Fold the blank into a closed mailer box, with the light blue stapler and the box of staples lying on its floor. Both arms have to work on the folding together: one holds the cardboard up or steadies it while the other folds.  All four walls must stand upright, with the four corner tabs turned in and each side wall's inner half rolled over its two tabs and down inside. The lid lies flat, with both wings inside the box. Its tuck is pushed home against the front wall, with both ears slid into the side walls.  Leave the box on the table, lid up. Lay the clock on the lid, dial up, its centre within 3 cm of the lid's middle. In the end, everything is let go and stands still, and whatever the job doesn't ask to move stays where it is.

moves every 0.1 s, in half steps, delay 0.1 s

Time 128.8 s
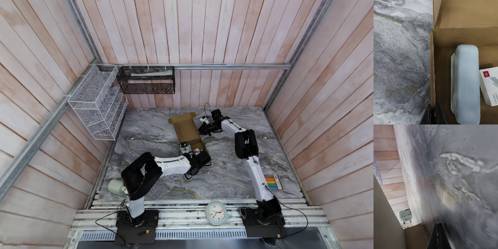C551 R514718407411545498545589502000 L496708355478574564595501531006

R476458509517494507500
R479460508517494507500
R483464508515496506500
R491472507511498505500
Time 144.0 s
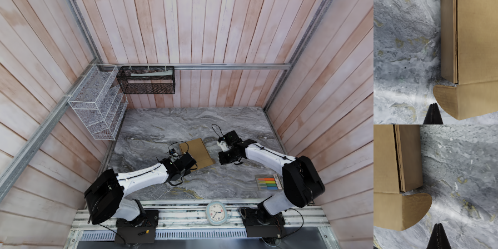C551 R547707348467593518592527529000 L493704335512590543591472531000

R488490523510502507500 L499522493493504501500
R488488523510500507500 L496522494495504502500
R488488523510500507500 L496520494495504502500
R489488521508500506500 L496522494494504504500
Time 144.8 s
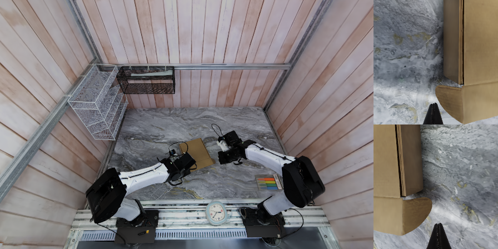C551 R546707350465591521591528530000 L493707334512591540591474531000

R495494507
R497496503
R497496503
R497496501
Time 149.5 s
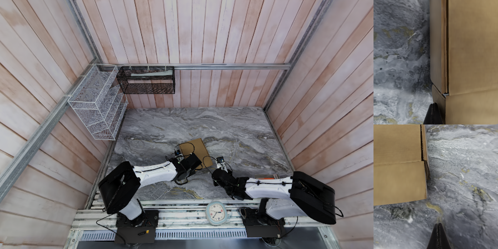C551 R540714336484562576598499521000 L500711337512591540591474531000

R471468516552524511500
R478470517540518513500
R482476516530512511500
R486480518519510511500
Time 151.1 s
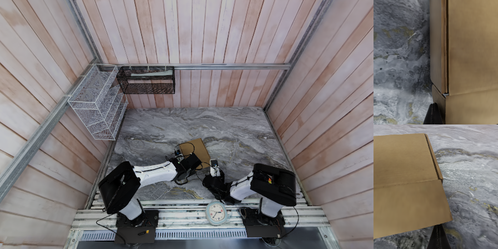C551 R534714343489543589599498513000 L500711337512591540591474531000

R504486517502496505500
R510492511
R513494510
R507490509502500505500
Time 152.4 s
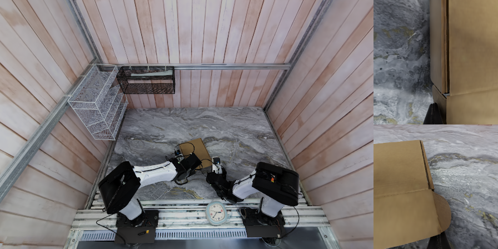C551 R536713345488542590599501513000 L500711337512591540591474531000

R510496456496500500500
R516506459488496497500
R516512472478490495500
R514514478467482495500
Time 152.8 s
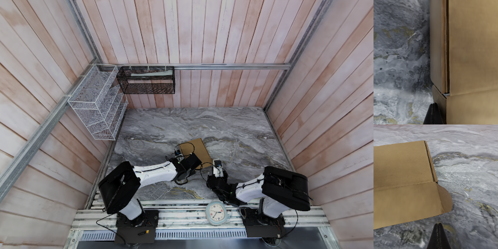C551 R537710339485544588599503515000 L500711337512591540591474531000

R520512485454474496500
R532512487443470495500
R532512487441470494500
R522514483441468494500
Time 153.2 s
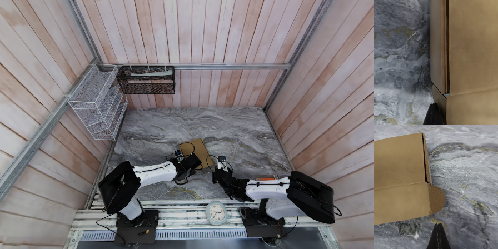C551 R542708341477560577597511521000 L500711337512591540591474531000

R504522486440466494500
R494528489439466495500
R484524497435464498500
R479522504434464502500
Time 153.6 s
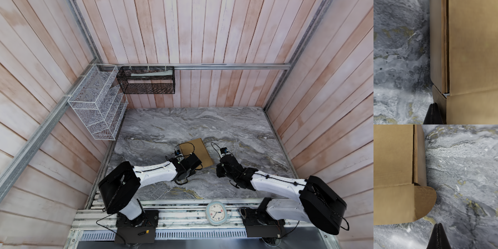C551 R544709344471577556595517526000 L500711337512591540591474531000

R482514507437470504500
R484510506444474504500
R489512495455478503500
R493512491462482501500
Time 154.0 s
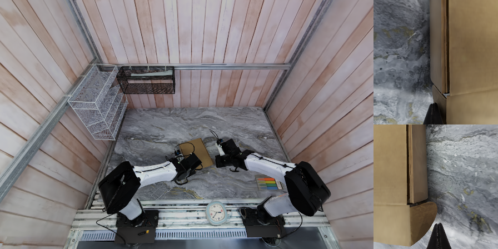C551 R542709351466588534592525529000 L500711337512591540591474531000

R497510486474488500500
R498504488483494499500
R498502490489496500500
R497502492491496501500
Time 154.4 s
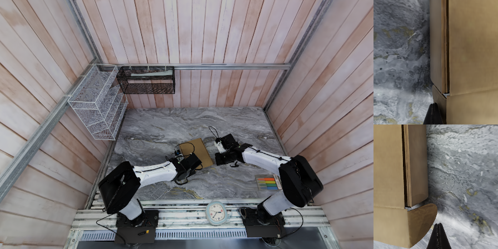C551 R543710350465590525592527530000 L500711337513591540591474531000

R489508495493498501500
R479514498494500499500
R475516498
R472510499
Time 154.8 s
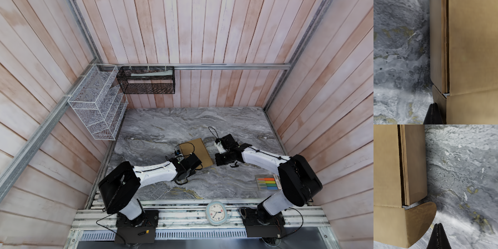C551 R542712349466591523592527529000 L500711337513591540591474531000

R470502498
R471498501
R478498501498500504500
R482498501498498504500
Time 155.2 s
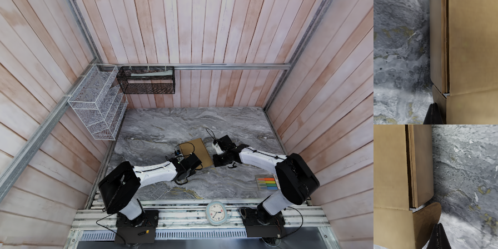C551 R539712348465591523592528529000 L500711337513591540591474531000

R486498503
R488500502
R488500502
R488500502
R488500502
R488500502
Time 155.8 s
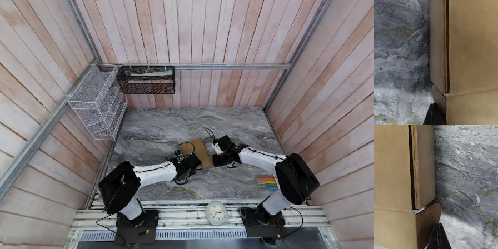C551 R539712349465591523591528529000 L500711337513591540591474531000

R492500499
R494500498
hold
hold
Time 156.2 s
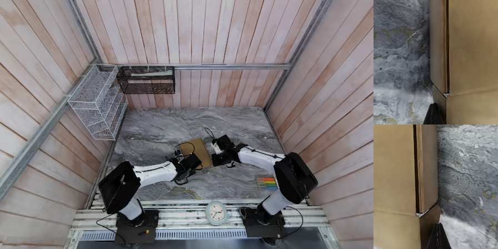C551 R538712349464591523591528530000 L500711337513591540591474531000

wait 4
R499502497 L502502501
L504502502
R497502497
R497500497 L504498502
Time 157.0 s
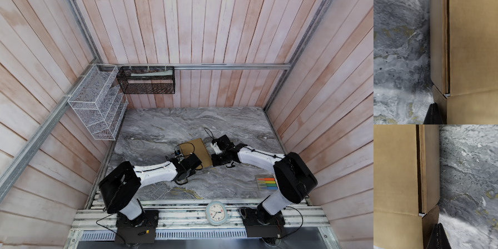C551 R537712349464591522591529530000 L500711337512591540592474531000

L504496502
L504496502
hold
hold
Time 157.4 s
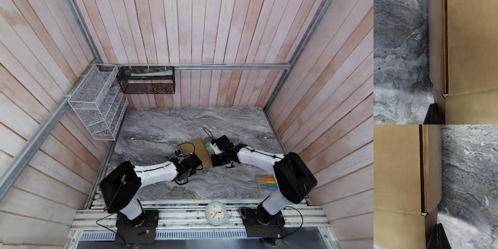C551 R537712348464591522591529530000 L500711337513591540592474531000

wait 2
R509492504 L491496496
R517486507503498499500 L483494493499502502500
R521474507 L479486493
R521464507 L473480491
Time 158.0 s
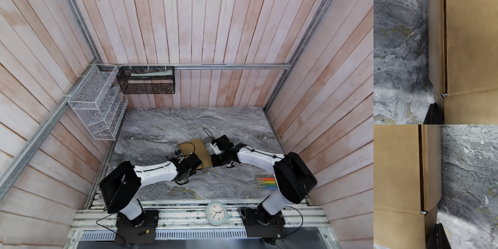C551 R538712348465591521591528530000 L500710337513591540591473531000

R518440508 L472468488
R516418509 L472460488
R510420507501498503500 L472448490
R511434500497498503500 L476438494
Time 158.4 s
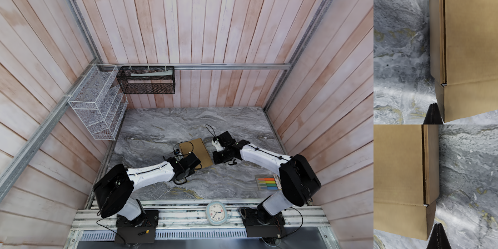C551 R539702350464591523591528530000 L499705335514591540591473530000

R502462494491498507500 L478442495499498502500
R494480493487498510500 L478452495
R469484502484496522500 L482476497501496503500
R448488515481496529500 L491488501504494502500
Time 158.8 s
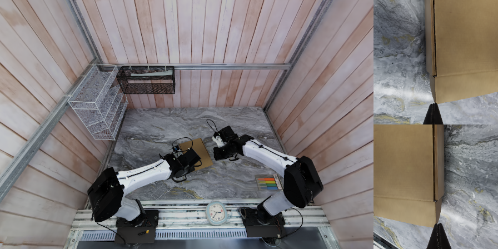C551 R537697351460590519590533530000 L499696335515590541591471530000

R427496528475496537500 L508494506511490496500
R414498533470496544500 L524494510517488490500
R416500534473496543500 L545496517524488484500
R422500534476496542500 L555502524528488480500
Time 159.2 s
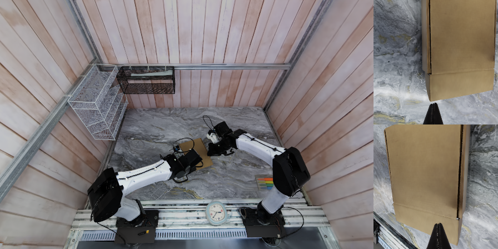C551 R526698356446584506582551526000 L503695336519587546589465530000

R438498528483496534500 L553512525528488481500
R450498526487496529500 L547516527526488481500
R466510518491498522500 L539512525522488483500
R477522514496498515500 L533508525522490485500
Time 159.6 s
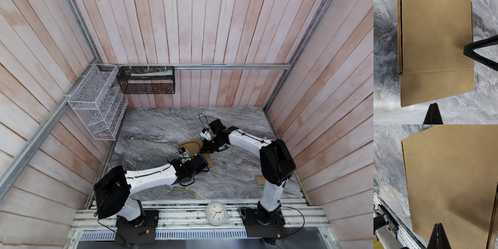C551 R517700359436577498575562522000 L512697337525580555584454528000

R490532509498500510500 L522512520517492490500
R495538507499500506500 L511520516514494493500
R499538502 L500528511508496497500
R503538499 L495532507504496500500
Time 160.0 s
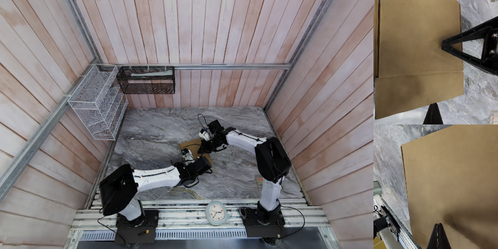C551 R516704360435576498574564522000 L516699339528575559581448527000

R503526497 L493520506
R503514497 L491512505
R506514496 L488508503
R507514494 L488508503
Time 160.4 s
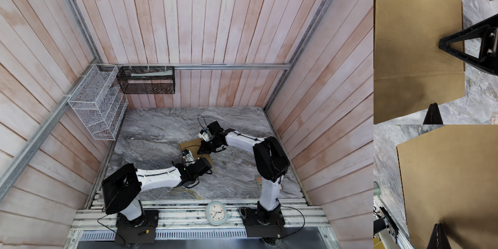C551 R515706361434575499573565522000 L517700339529575560581447527000

R507514494 L486508503
R507514494 L486510503
R507514494 L486510503
R507514494 L488506503
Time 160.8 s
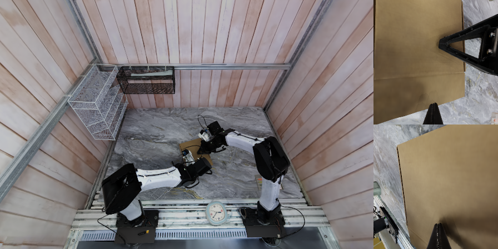C551 R515706361433574499572565523000 L516701339528575560581448527000

R507512494 L492502503
R507512494 L497498503
R507510494
R507510494
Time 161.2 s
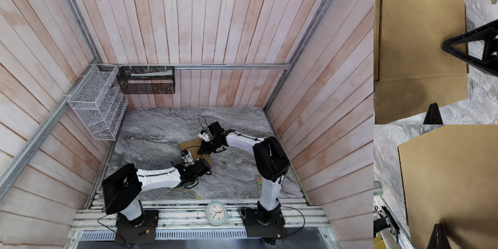C551 R515706361432573499571567522000 L515701340527575561581448527000

R507510494
R506510496
R506510496
R506510496
R505508498
R503508497
R503508497
R503508497
R503508497 L502512501
R503506497 L504522502
R503506497 L504530502
R503508497 L506534502
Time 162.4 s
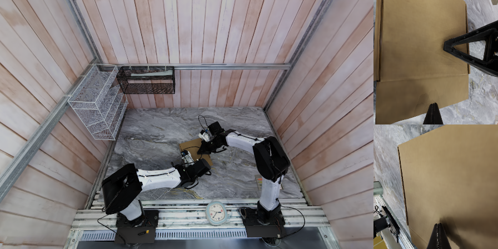C551 R515706361432573498571567522000 L515703340527574561581448527000

R503508497 L504534502
R503506497 L506530502
R503506497 L505528504
R503508497 L503530508
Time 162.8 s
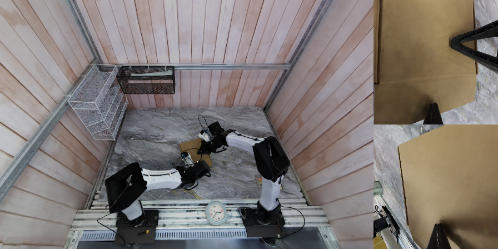C551 R515706361432573498571567522000 L515706340527574561581448527000

R503508497 L502522505
R503506497 L501514507
R503506497 L501508507
R503508497 L499508506
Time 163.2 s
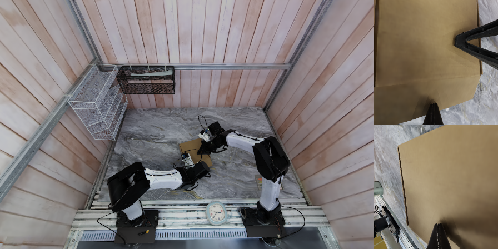C551 R515706361432573498571567522000 L515708340528574561580447527000

R503508497 L500510504
R503508497 L500510504
R503508497 L501508503
R503506497 L502506501
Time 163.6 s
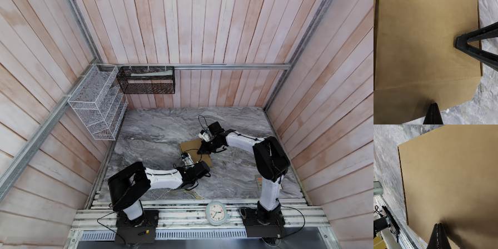C551 R515706361432573498571567522000 L515709341527574561581448528000

R503506497
R503508497
R503506497
R503506497
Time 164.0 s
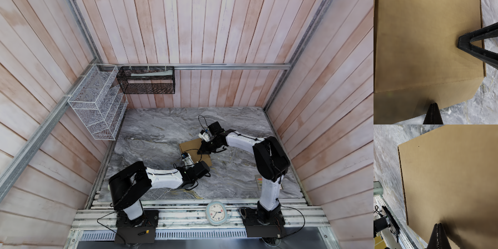C551 R515706361432573498571567522000 L515709340527575561581448527000

R503506497
R503506497
R503506497 L500508504500502500500
R503508497 L498518510
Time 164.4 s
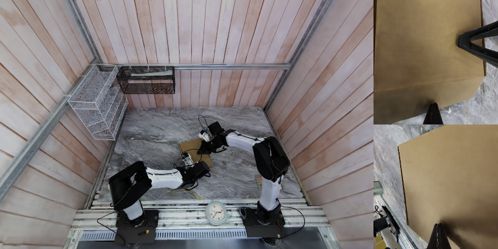C551 R515706361432573498571567522000 L515710340527575561581448527000

R503506497 L496524515500504500500
R503506497 L494526519
R503506497 L491522520
R503508497 L491516522
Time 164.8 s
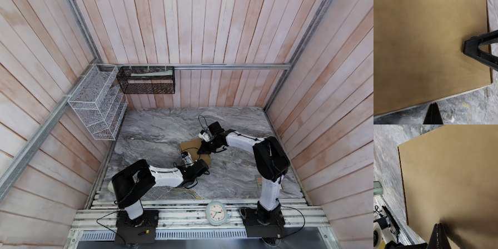C551 R515706361432573498571567522000 L515713344528575560581448527000

R503508497 L490510518
R503506497 L491506516503500499500
R503506497 L491504511
R503508497 L489502510
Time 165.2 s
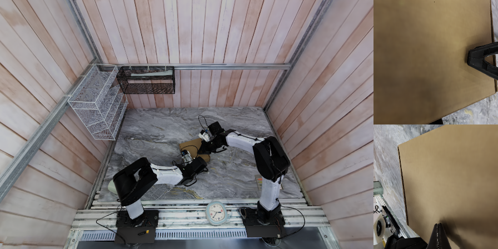C551 R515706361432573498571567522000 L515714346529575559581448526000

R503506497 L487502510504494500500
R503506497 L487502510504494502500
R503508497 L487500510504494502500
R503506497 L487500510504494502500
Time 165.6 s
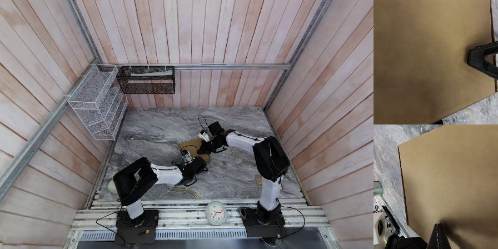C551 R515706361432573498571567522000 L515714346530575559581448525000

R503506497 L487500510504494502500
R503506497 L487500510504494502500
R503506497 L487500510504494502500
R503506497 L487500510504494502500
R503506497 L487500510504494502500
R503506497 L488500508503494503500
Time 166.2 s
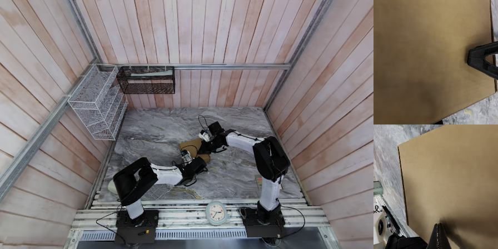C551 R515706361432573498571567522000 L515714346530574559581447525000

R503506497 L488500508501494503500
R503506497 L487500510501494503500
R503506497 L489496500503494503500
R503508497 L492490488503492503500
R504500495499500497500 L498486475502500505500
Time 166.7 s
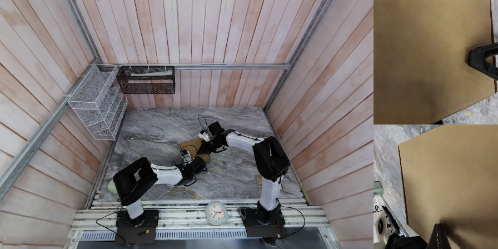C551 R515706361431573498571567523000 L514714346530574560580447526000

R504494495 L502482464502510510500
R504476495 L508468451501526513514
R506456496501500498500 L515456439500540515506
R509444499502498496500 L521442422499558522506
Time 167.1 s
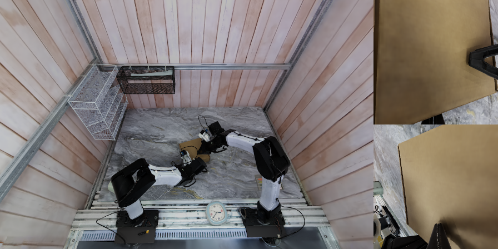C551 R516706360432574497571567522000 L512710345527574562584451523009

R511432505507498499500 L525434406498570525500
R521428518513498501514 L527440396495574526513
R529424530517498505506 L531442393493576525511
R553420549524498506508 L534460386493576525515
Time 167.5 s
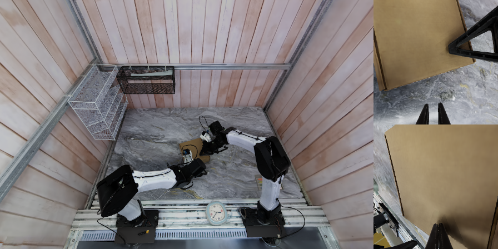C551 R520705359437577493575563519008 L513701336532576556592461499017

R574420560526498505500 L535474378493578527510
R586416569529498504522 L533490362494582530515
R591414572531496504518 L533494353493588532510
R592414570532496503529 L531496346492590534517
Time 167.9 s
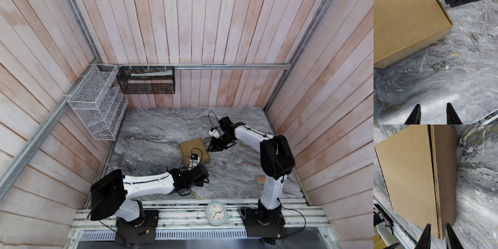C551 R537703366441580497579559518027 L516700321536582545592478468036

R593416568530496502520 L530496345492592534512
R584420562527496503530 L526494348490590533519
R575426558525496502520 L522496348490586533513
R557440549521496502525 L518500357490580533518
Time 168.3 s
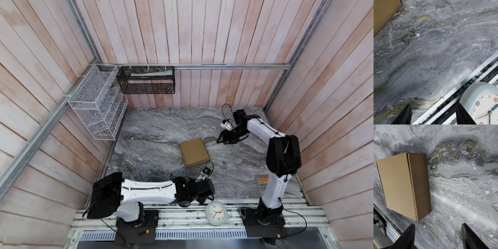C551 R553696375443582505581556520066 L521699303537587532575492435060

R545448541518496503515 L513502364489574530512
R526450535517496505517 L508510379489566526515
R514448532519498506510 L506516389490560524510
R501448529519498506508 L504520404489552521512
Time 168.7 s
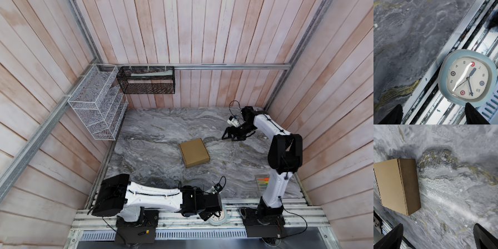C551 R561694378444583505581554521089 L523702289532592523554502416080

R493450527519500506500 L506520415488546517508
R490450528519500506500 L504510430486534512508
R488452528519500506500 L505502439486528507505
R488452528518500508500 L504494445486520503500
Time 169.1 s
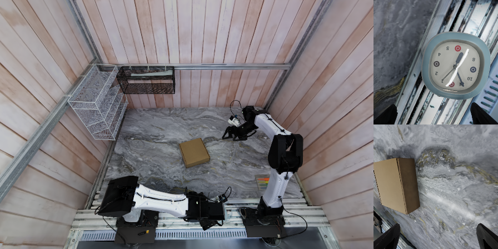C551 R562694378444583505582554521092 L524706284528594520542507409091

R488452528520500509500 L504490450487516501500
R488452528520500509500 L503490451487514501500
R489456526518500508500 L503490453487514501500
R489460519515500506500 L503490453487514501500
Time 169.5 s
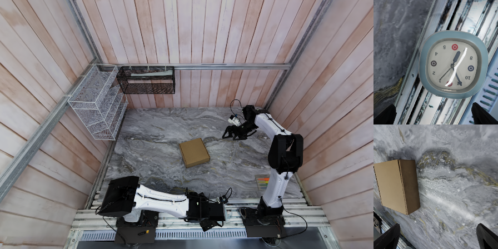C551 R561692379444582507581554522092 L524705283528594519540506409091

R491466511513500506500 L502492460487512501500
R494476504507500505500 L501494472491508501500
R497486501 L499496487494504499500
L499496493
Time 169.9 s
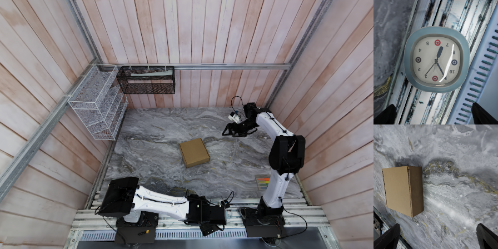C551 R560688381441580511580555525092 L524705278528595513536502407091

hold
R501504498 L500496500
R501504498 L501496503
R501504498 L501496503
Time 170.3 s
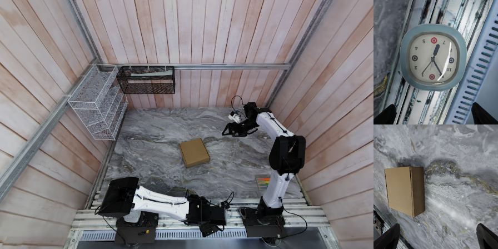C551 R560688381441580511579555525092 L524705278528595512535501406091

R501504498 L501496503
R501504498
hold
hold
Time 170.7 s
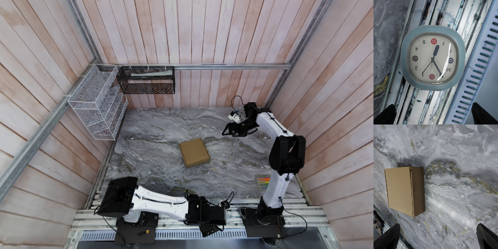C551 R560688381441580511580555525092 L524704278529595512535501406091

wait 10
L502514501499506502500
L504528500499512502500
L507548503499518502500
L508568506498520504500
L509574508498514506500
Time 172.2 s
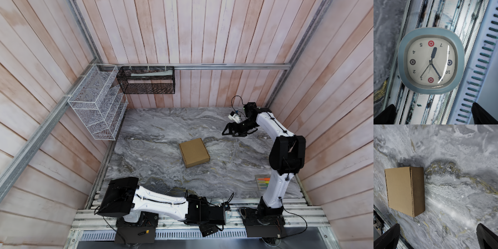C551 R560688381441580511580555525092 L525708279530595511529502404091

L511570505497508503500
L513546501
L511530500
L507518499
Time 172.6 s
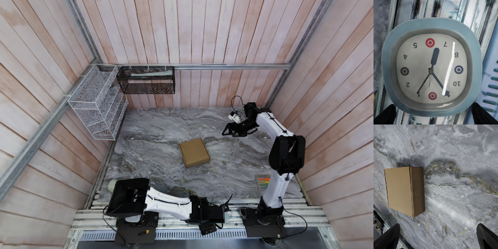C551 R560688381441580511580555525092 L526715280530595511526503403091

L502516496
L497518497496500505500
L494520498496498505500
L494518498496498505500
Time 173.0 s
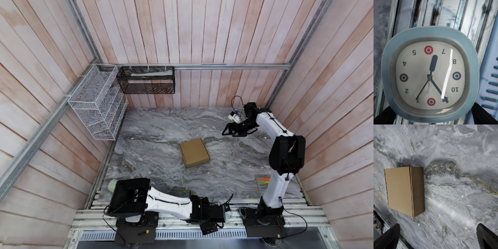C551 R560688381441580511580555525092 L527716279531594510525502403091

L494510498
L506506502
L514506504499500502500
L519504506
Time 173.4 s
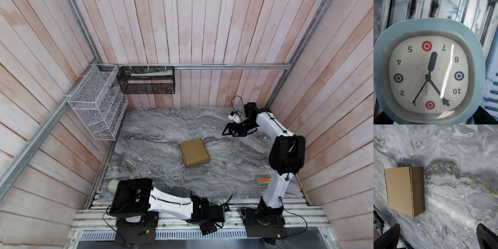C551 R560688381441580511580555525092 L526718280529595509526501403091

L526496505
L524490504
L521488502
L516488503
